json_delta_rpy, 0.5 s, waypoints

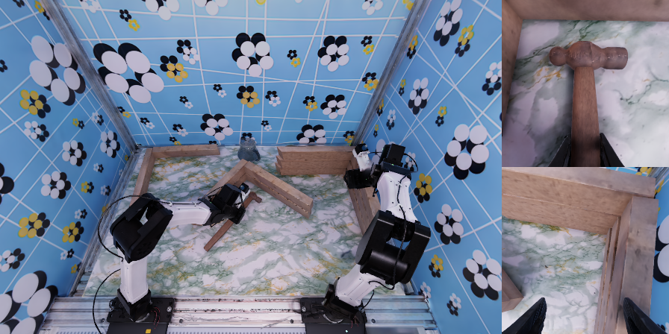R 407 -438 183, 61 7 -79, 17 -98 5, 71. L 361 1 21, 48 -36 -80, -60 -80 0, 26. Camera -118 -59 882, 64 1 -77, 1 -100 -1

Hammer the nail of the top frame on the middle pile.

{"right": {"position": {"x": 7.7, "y": -36.2, "z": 16.5}, "rotation": {"roll": 0.5, "pitch": -4.1, "yaw": -6.5}, "grip": 0.77}, "left": {"position": {"x": -0.2, "y": 1.7, "z": -2.8}, "rotation": {"roll": 0.4, "pitch": 0.2, "yaw": 0.3}, "grip": 0.00}}
